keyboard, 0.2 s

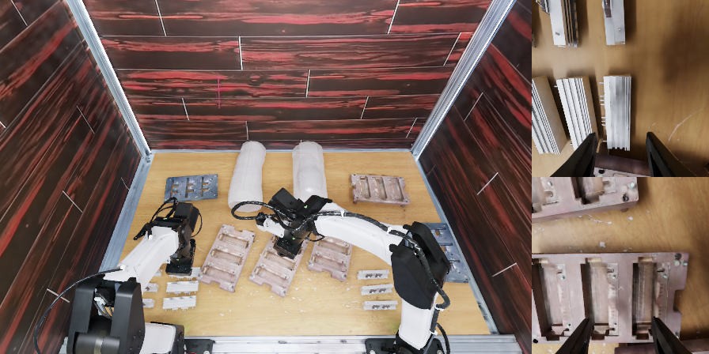R 54 802 381, -22 97 10, 45 1 89, 52. L -253 828 329, -16 99 4, 1 -4 100, 41. Camera 890, 0 78 63, 100 1 0

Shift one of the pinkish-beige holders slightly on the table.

R> f1 s1 x1 L> x1
